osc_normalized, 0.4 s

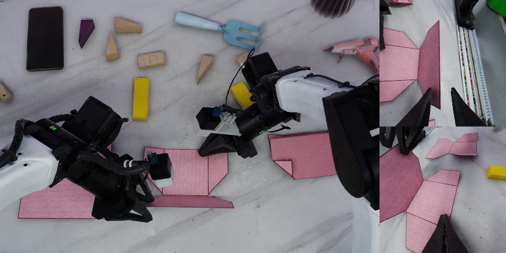R 291 -50 14, -31 76 -57, 95 29 -14, 0. L 162 60 79, -30 -63 -72, -94 5 35, 36. Camera -3 -1 850, 38 -2 -92, -1 -100 2

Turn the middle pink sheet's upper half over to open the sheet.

[0.006, -0.001, 0.000, 0.000, 0.000, 0.000, 1.00, -0.214, 0.008, -0.245, 0.006, -0.024, 0.000, 0.24]
